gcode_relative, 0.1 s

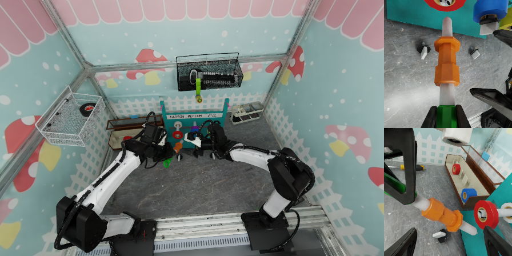R 335 44 196, 27 90 -35, 96 -20 22, 79. L 287 116 199, 33 -46 -82, 0 -87 49, 21. Camera -96 34 852, 64 -3 -77, -7 -100 -1

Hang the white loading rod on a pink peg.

T1 G91 G1 X0.7 Y-1.7 Z-4.5 A-0.7 B-4.5 C5.5 S80.0
T2 G91 G1 X5.1 Y0.7 Z1.8 A0.2 B1.1 C-0.2 S0.0
